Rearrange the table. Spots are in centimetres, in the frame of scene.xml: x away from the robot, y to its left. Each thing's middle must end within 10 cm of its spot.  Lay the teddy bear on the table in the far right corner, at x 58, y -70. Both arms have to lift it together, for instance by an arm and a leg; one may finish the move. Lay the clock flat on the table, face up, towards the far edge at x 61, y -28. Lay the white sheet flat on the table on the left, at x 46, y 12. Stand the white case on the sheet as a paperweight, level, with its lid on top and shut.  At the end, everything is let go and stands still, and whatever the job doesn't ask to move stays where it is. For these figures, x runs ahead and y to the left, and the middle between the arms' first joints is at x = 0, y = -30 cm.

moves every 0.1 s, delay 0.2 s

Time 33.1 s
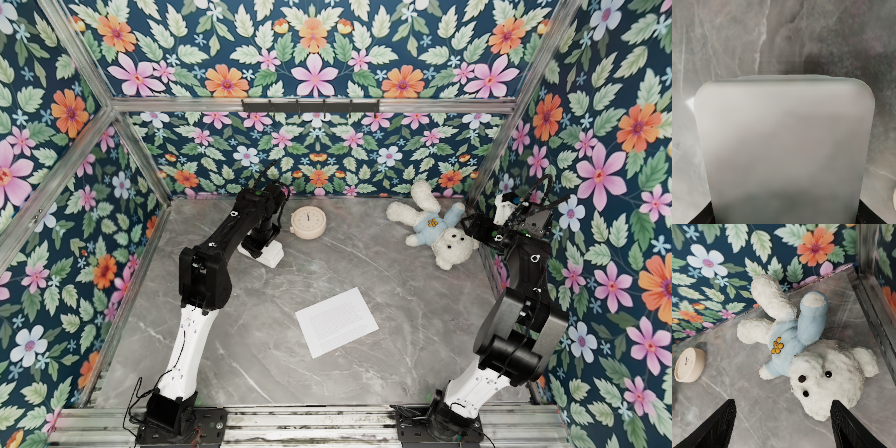C552 R597684389476559577587548491071 L441721392479598507546504589062

L497488498
L499490499
L499494501
hold
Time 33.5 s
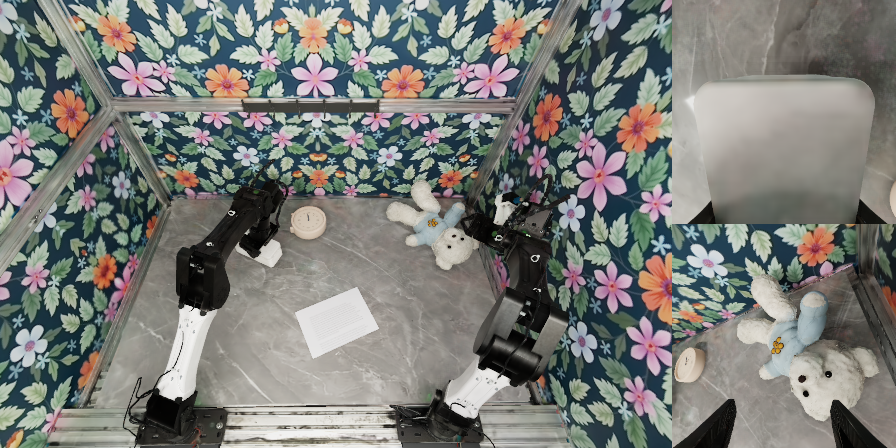C552 R597684389476559577587548491071 L440719391479598507544503590062

L500502500
L500502501
L501502501
L501502501
L501502501
L501502501
L501502501
L501502501
L501502501
L501513501
L501524501
L500531500
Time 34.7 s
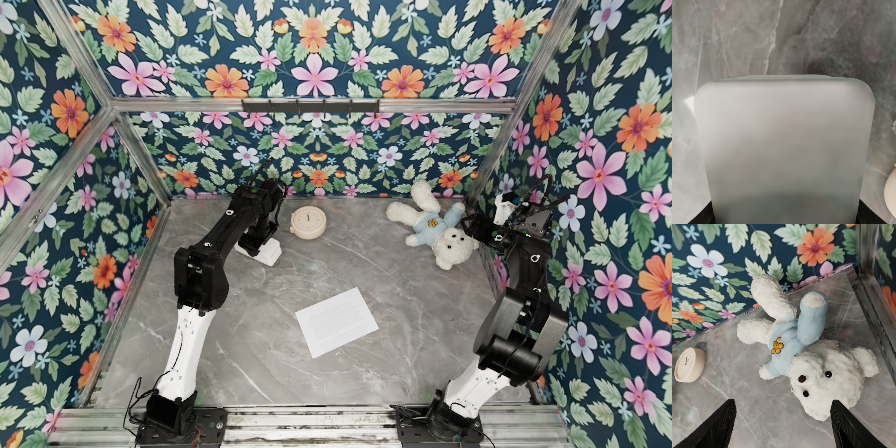C552 R597684389476559577587548491071 L439718391479597508544502590062

L501529501
L502519504
L502514506503500499490
L502509504
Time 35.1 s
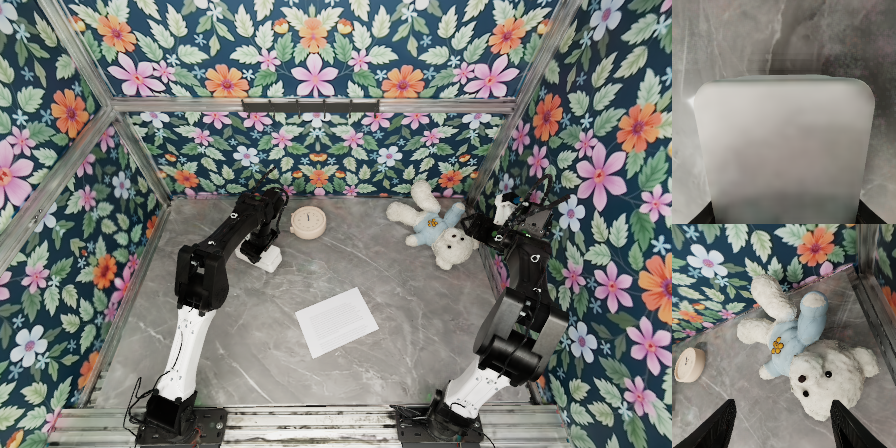C552 R597684389476559577587548491071 L439726390478597505544505590062

L501505502
L500505500
L500505498
L500505498
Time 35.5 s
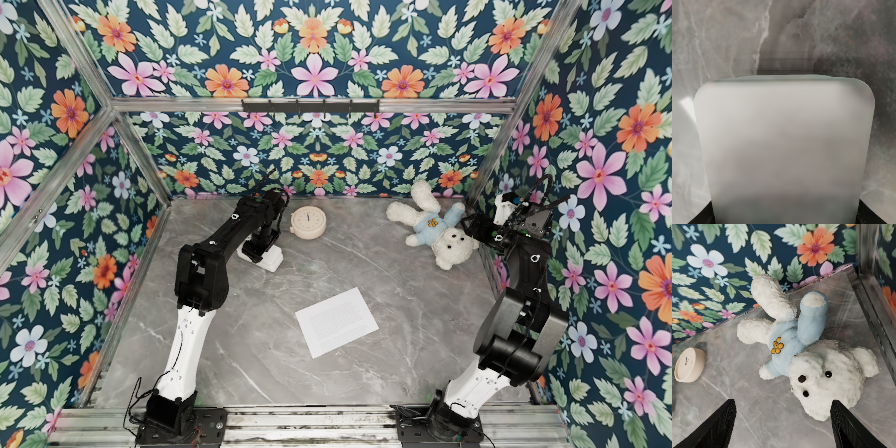C552 R597684389476559577587548491071 L440728392479597508544502590062

L500505497
L500503498500500500531
L500502499500500500531
L500499500501500500526
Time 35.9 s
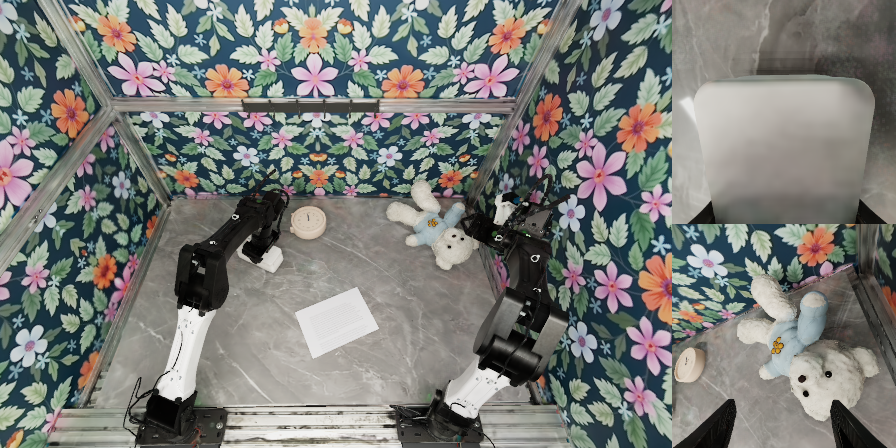C552 R597684389476559577587548491071 L439729391479597507544503590064

L501497501
L501497500
L501496500
L501496500
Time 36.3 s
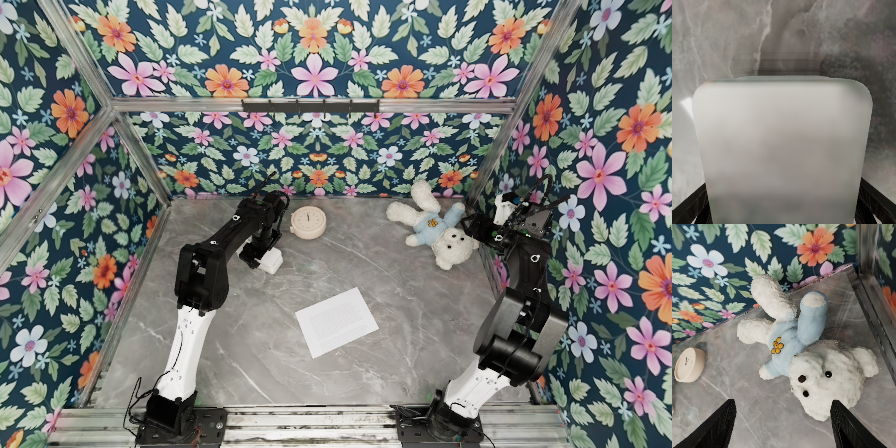C552 R597684389476559577587548491071 L439730391479597507544503590091

L503484499
L505473497
L506463497
L506456496
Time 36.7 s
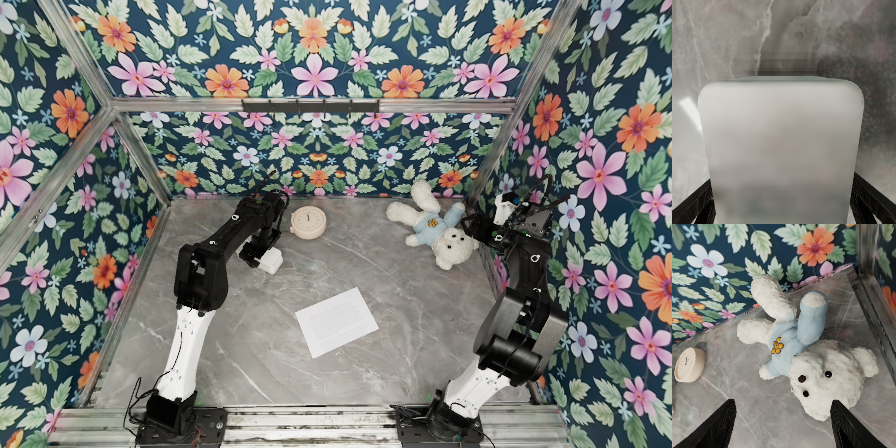C552 R597684389476559577587548491071 L439729391479597508543502590091

L504452488503501499500
L501455478504501499500
L497456470506501498500
L497453475511501497500
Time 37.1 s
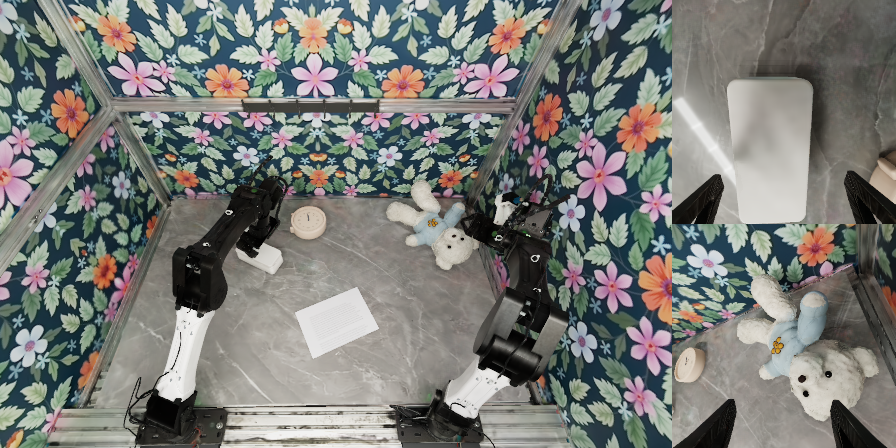C552 R597684389476559577587548491071 L440715392480597512543497590091

L500470488510501497500
L504488499507501498500
L507504506
L506514504
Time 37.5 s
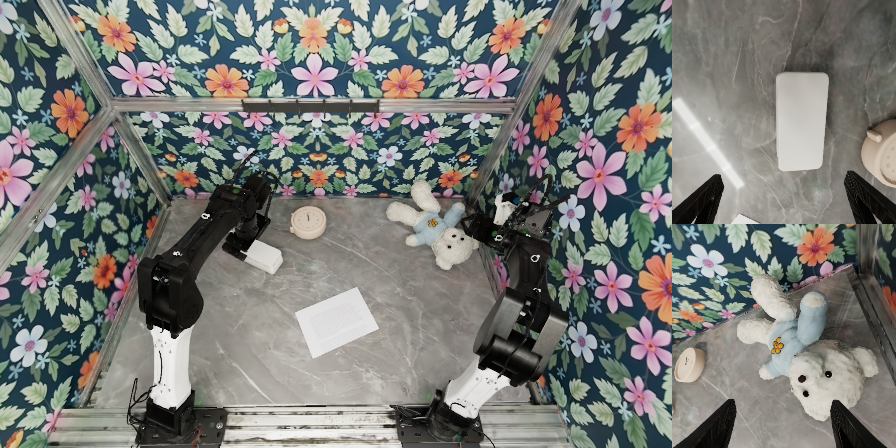C552 R597684389476559577587548491071 L437700382482596520543490590091

L506513502
L505513502
L504513501
L502512501497500501500
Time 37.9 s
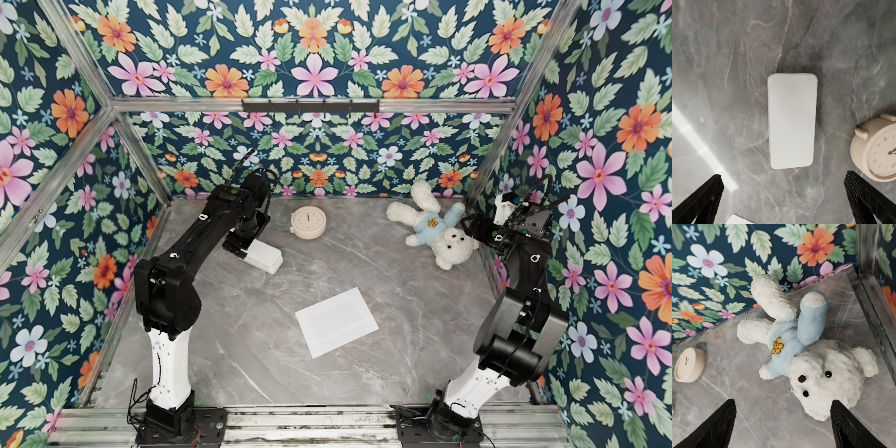C552 R597684389476559577587548491071 L438698384483596524543485589091

L501511500497500501500
L500506500
hold
L500496500
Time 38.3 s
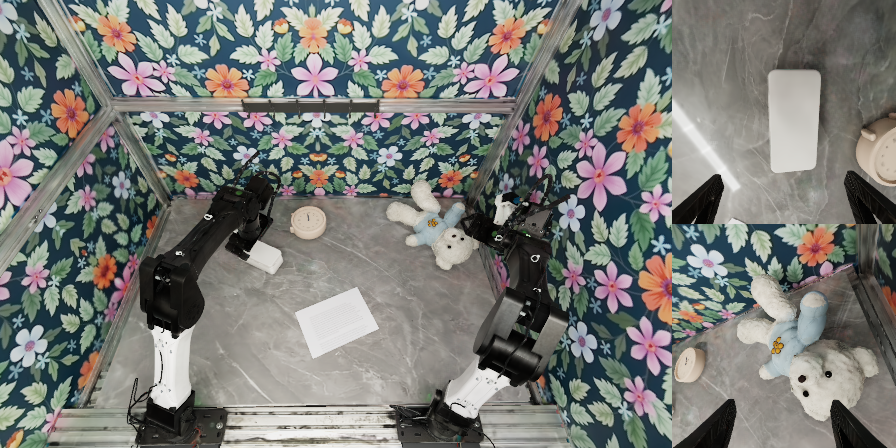C552 R597684389476559577587548491071 L439701384483596522543487589091

L500496500
L500497500
L500496500
L500497500
L501497500
L500497501
L500497501
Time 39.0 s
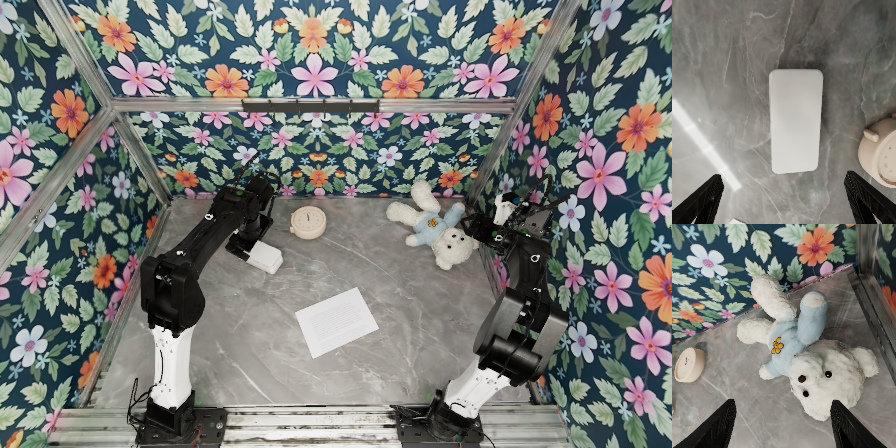C552 R597684389476559577587548491071 L439702384483596521543488589091

hold
hold
hold
hold
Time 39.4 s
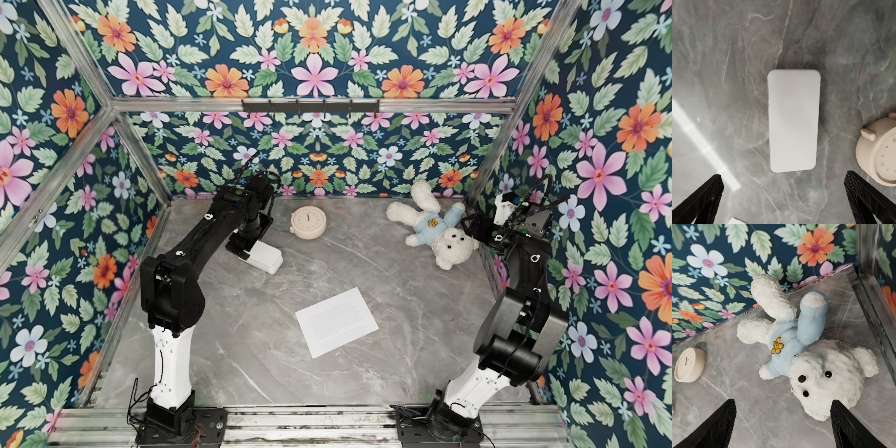C552 R597684389476559577587548491071 L439701384483596522543487589091

L501501499
L504501499499504501500
L508503498499508501500
L513504497498514501500
L519506496496520502500
L523508495495525502500
L528510494494530502500
L532513493494534501500
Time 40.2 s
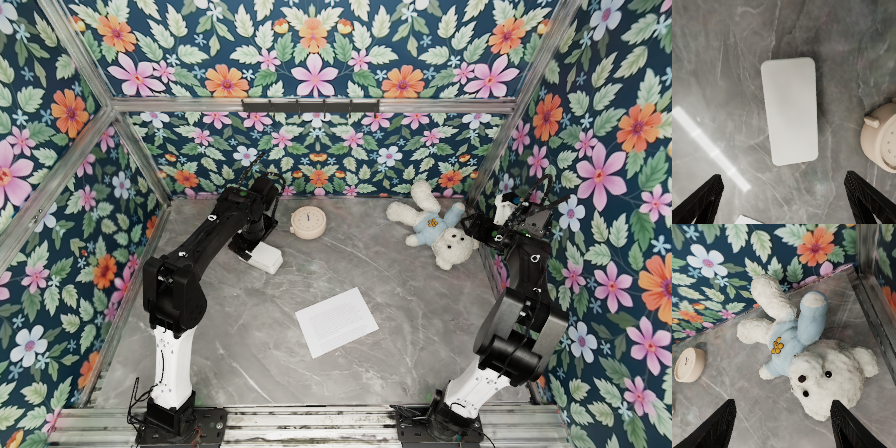C552 R597684389476559577587548491071 L443701383483596523553490584091

L536515492493538501500
L539515491493541501500
L541518488492544502500
L543518487493547502500
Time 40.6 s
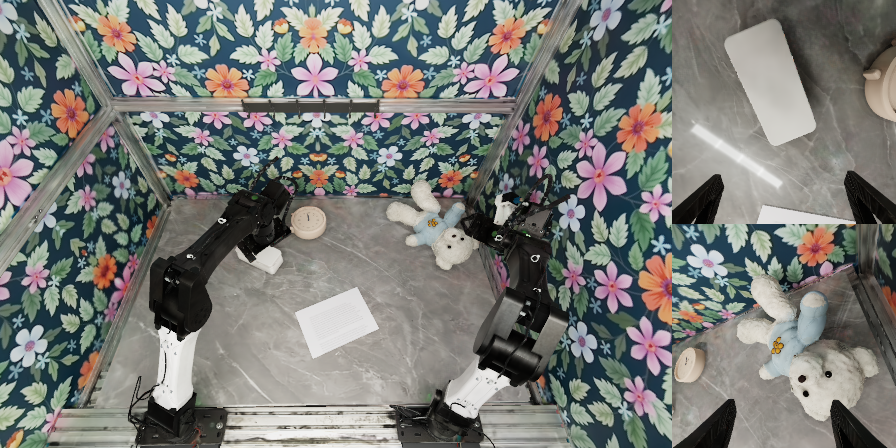C552 R597684389476559577587548491071 L452702380488597522577495564091

L544516486494549501500
L544515485495550501500
L544516484495551501500
L543518482495551501500
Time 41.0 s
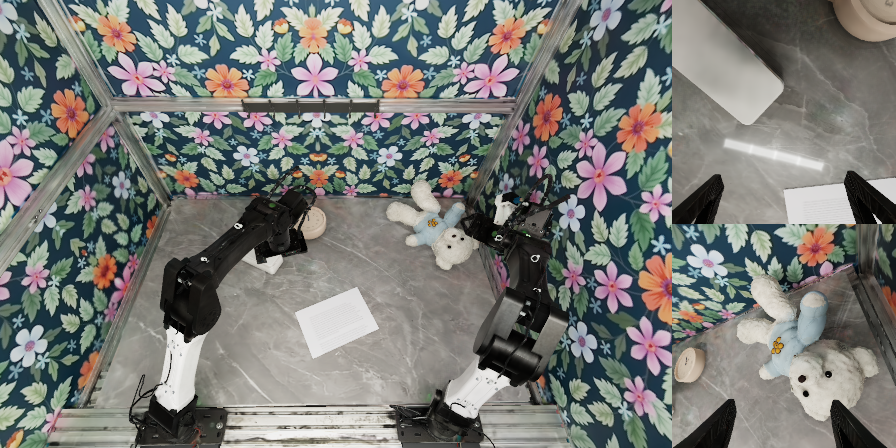C552 R597684389476559577587548491071 L465706375494598519597501525091

L542519480495551500500
L541517480495550499500
L540516479496548499500
L538517479496547499500
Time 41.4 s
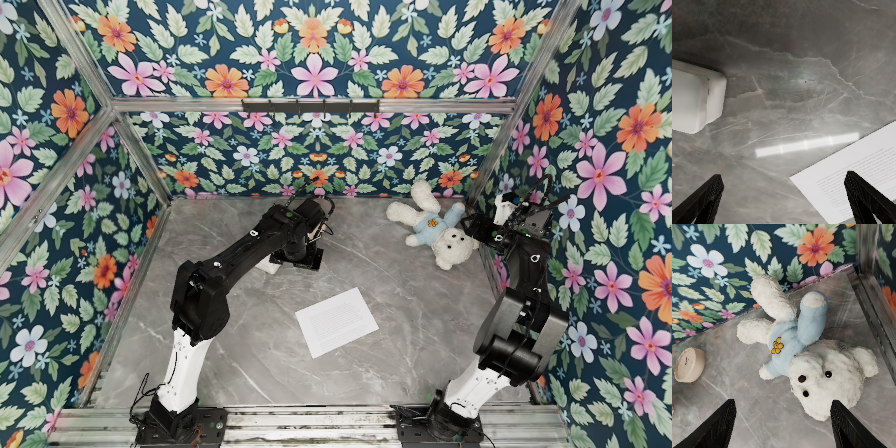C552 R597684389476559577587548491071 L477709368500599516597504477091

L537515479497545498500
L535513480498542497500
L532511482499539497500
L529511484499535497500
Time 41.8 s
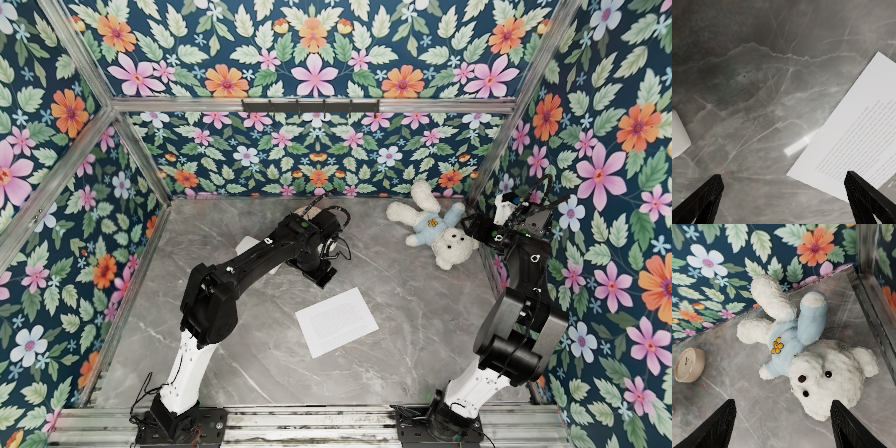C552 R597684389476559577587548491071 L487712361504599511578504438091

L525512485498531497500
L521512487498526497500
L518510490498520496500
L515507493498515496500
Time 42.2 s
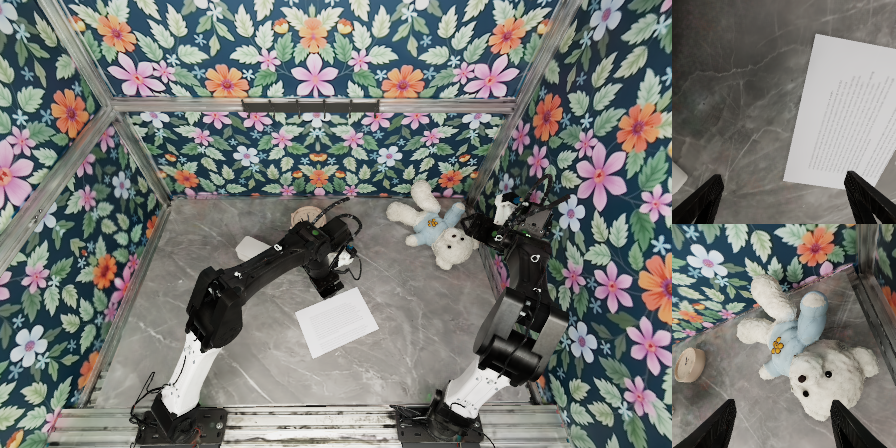C552 R597684389476559577587548491071 L494714355507599508555503416091

L511507495498510496500
L509508497498506497500
L508507498498504497500
L507507497497503497500
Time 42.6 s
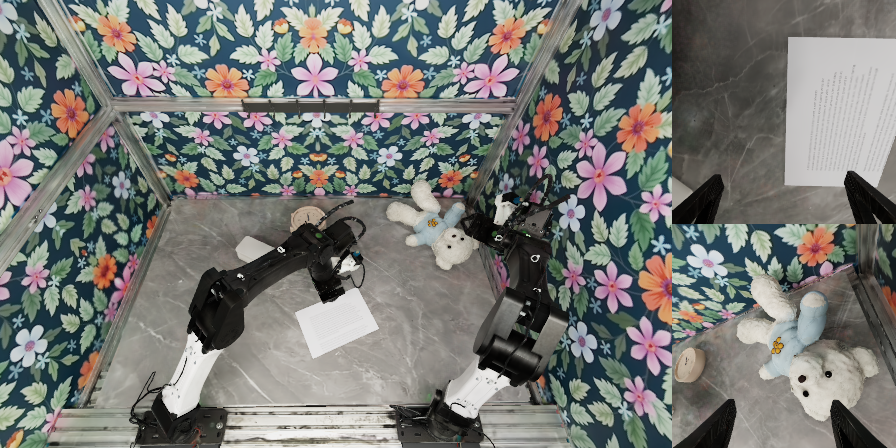C552 R597684389476559577587548491071 L496714354509599507544503410091

L507507497497503497500
L506507498498502497500
L505504499499502498500
L503502499
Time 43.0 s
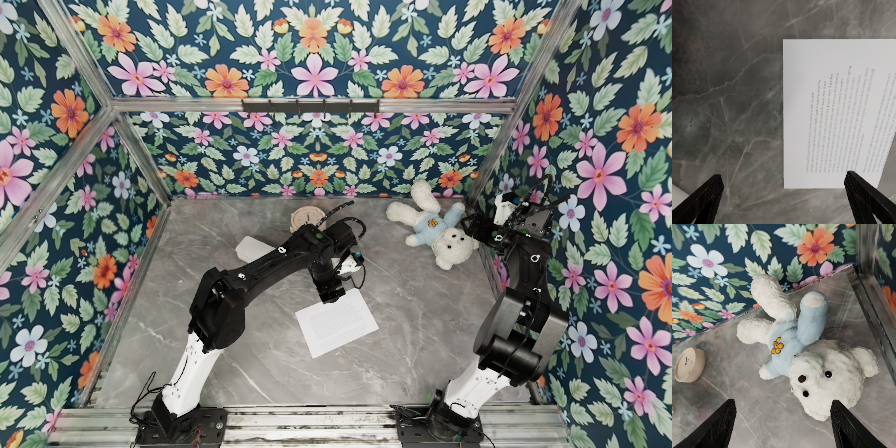C552 R597684389476559577587548491071 L497715353510599506542501409091

L500502498
L499502498
L499502499
L499501499
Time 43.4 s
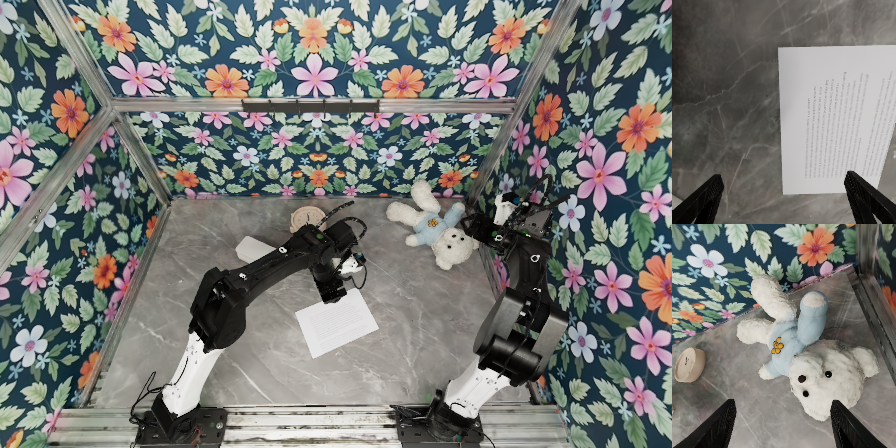C552 R597684389476559577587548491071 L498715353512599506541500409091

hold
hold
L497513499500499500460
L495526499500498500460
L495535499500498500462
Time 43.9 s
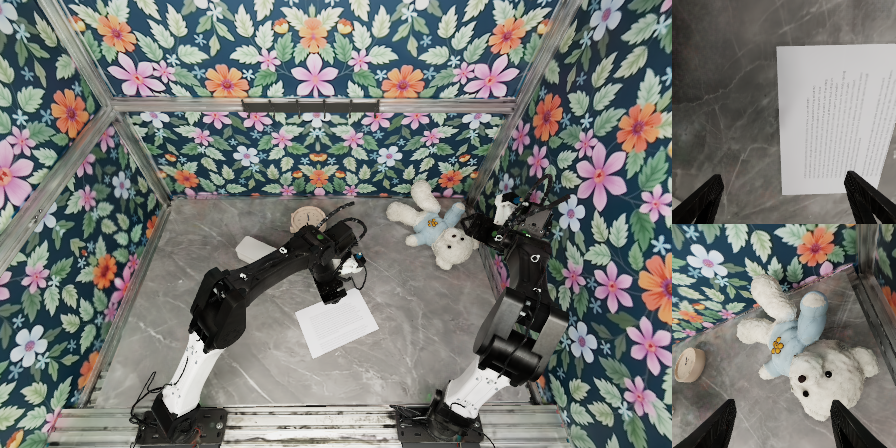C552 R597684389476559577587548491071 L498716353512599505541500409082

L500531504502498498483
L505515509504499496491
L506513510504499496500
L504515509503499497500
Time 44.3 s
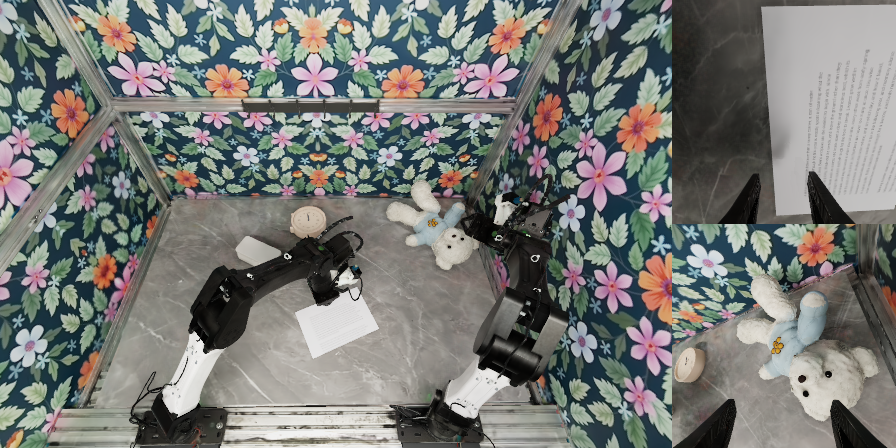C552 R597684389476559577587548491071 L495728350509600502541498409036

L502518506
L500518505
L500511505
L501504506
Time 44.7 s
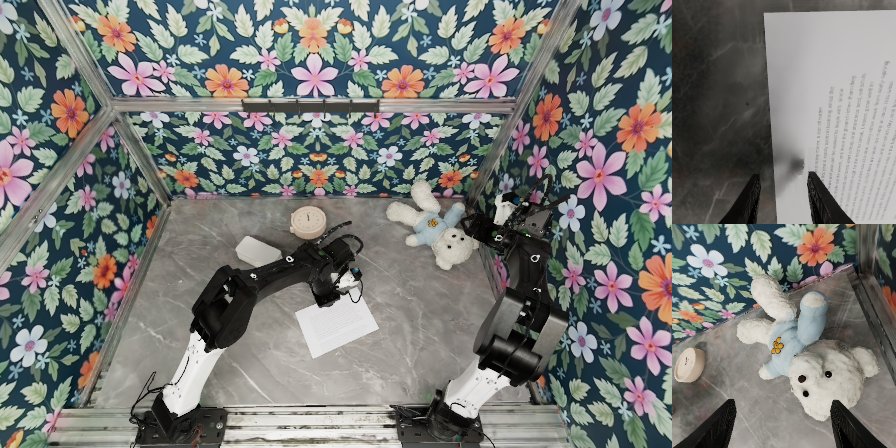C552 R597684389476559577587548491071 L496733351511599504541499409036

L501502505
L501502505
L501502505
L500501505
L501501505501498499464
L501501504501499499464
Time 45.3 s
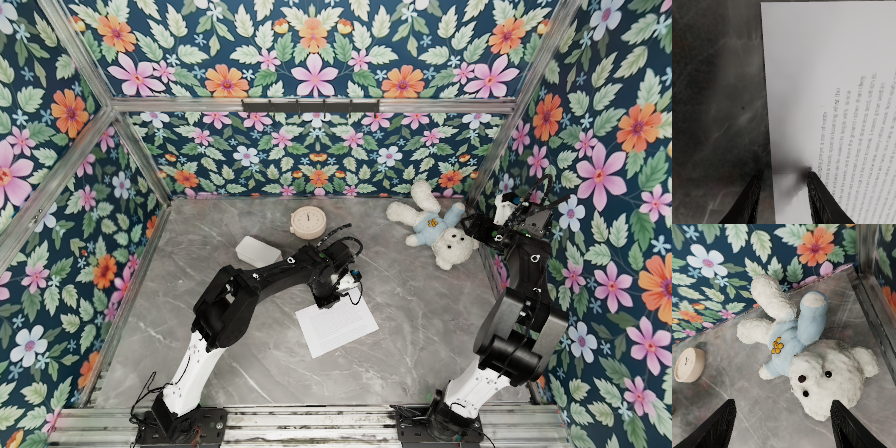C552 R597684389476559577587548491071 L496734351511599504541499409036

L500503503501499500483
L497504499499499501492
L498503499499499501492
L498503499499499501492
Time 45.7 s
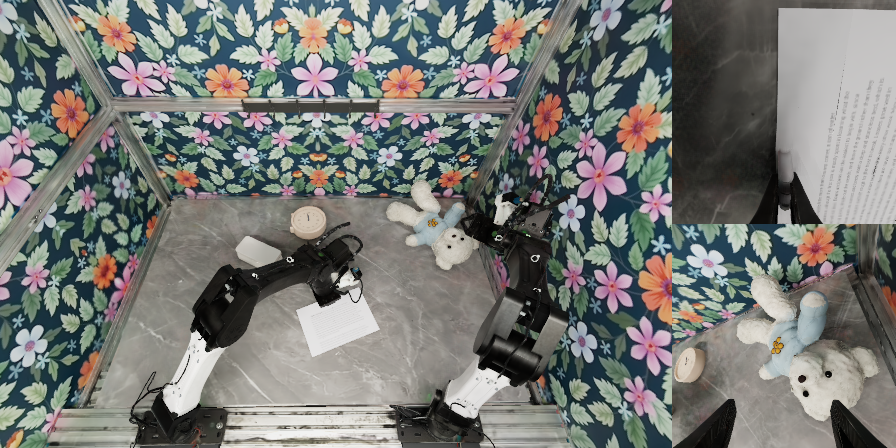C552 R597684389476559577587548491071 L497734353513599506541500409008

L498491499
L498479499
L498479499
L499480500
L500483501
L501484502
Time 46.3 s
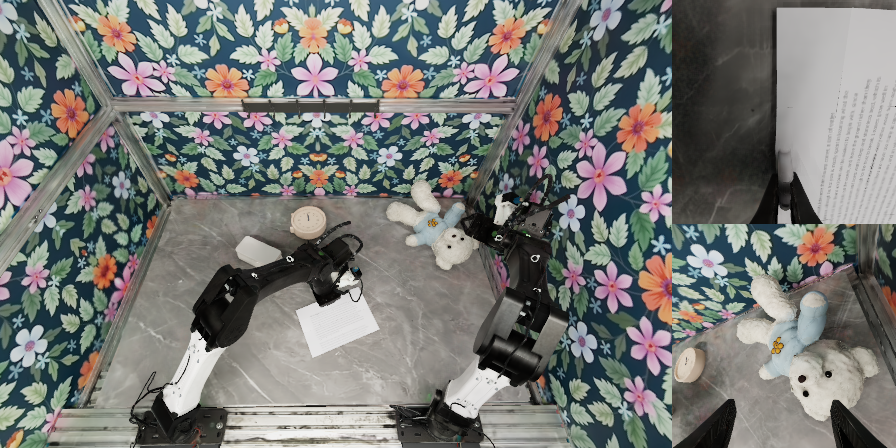C552 R597684389476559577587548491071 L497733352512599505542499409008

L502484503
L503485503
L502488502
L501491501
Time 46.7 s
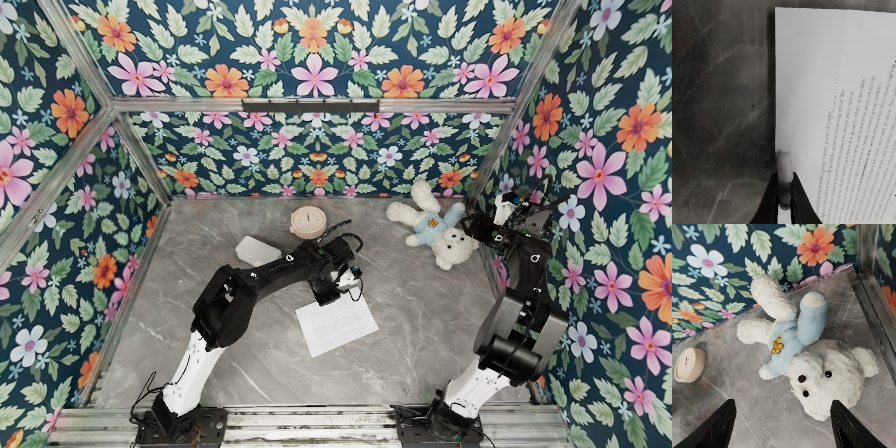C552 R597684389476559577587548491071 L497731352511599504542499409008

L501492501
L501493502
L501493502
L501493502
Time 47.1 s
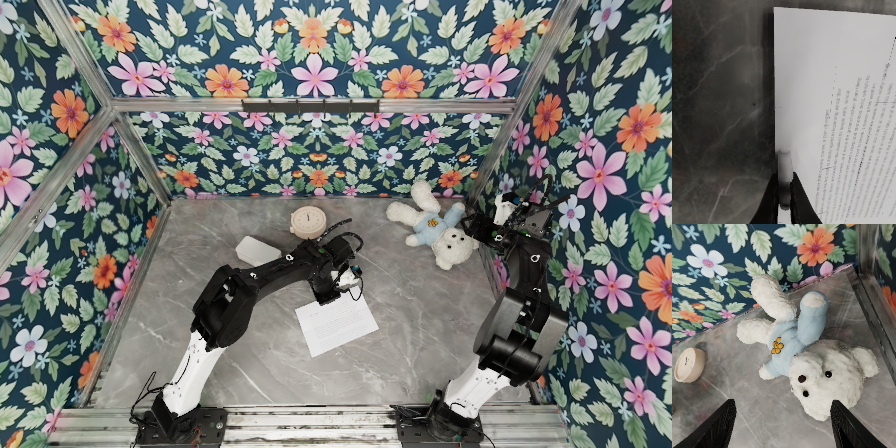C552 R597684389476559577587548491071 L497731352511599504542499409008

L501494501
L501496501
hold
L500502500
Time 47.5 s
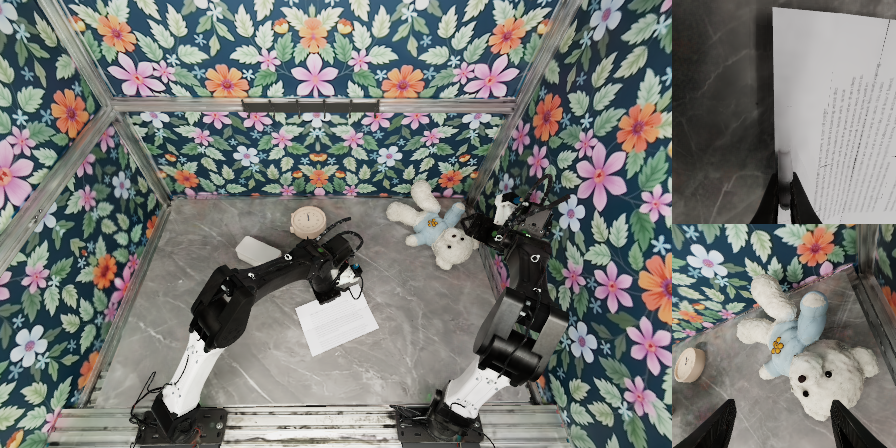C552 R597684389476559577587548491071 L497729352512599505542499409008

L500503500
L500503500
L500503500
L500503499
L499503499
L499502499
L499502499
L499503499
L499502499
L499502500
L499502499
L486502499
L472503499
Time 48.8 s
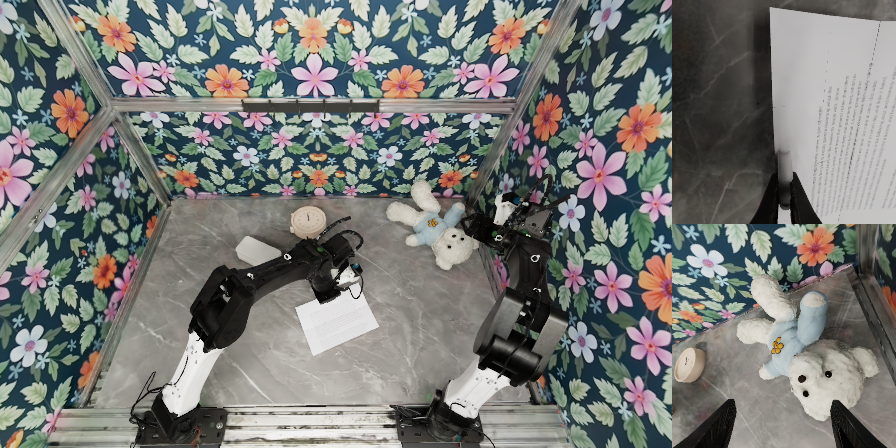C552 R597684389476559577587548491071 L497728353512599505542499409008

L461501498
L458494503
L462490506504502497492
L465490505504503497492
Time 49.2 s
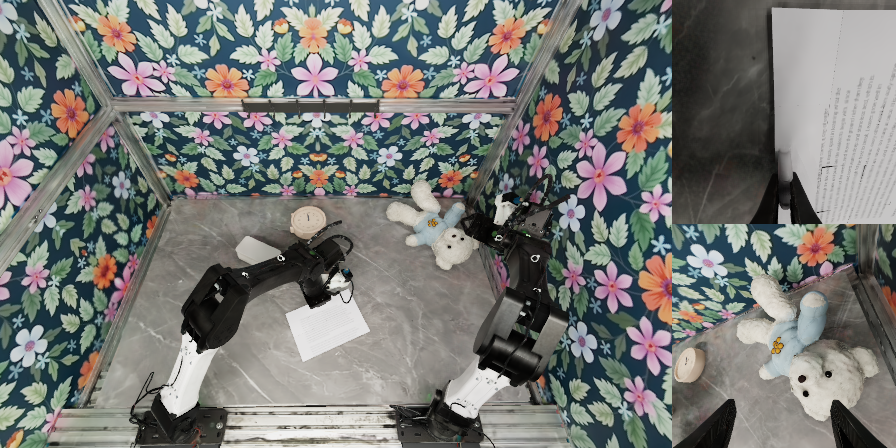C552 R597684389476559577587548491071 L487732350509600502543498410008

L465493502503503497492
L464496502502503497492
L462497501502503497492
L463496502502503497492
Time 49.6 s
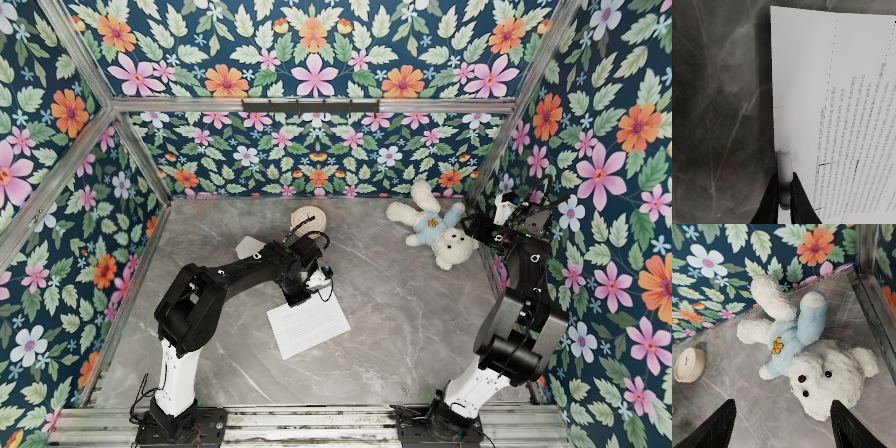C552 R597684389476559577587548491071 L476730350509600504544499410008

L464496501502503497492
L464495502502502497492
L464496502502499497492
L463497502501496497492
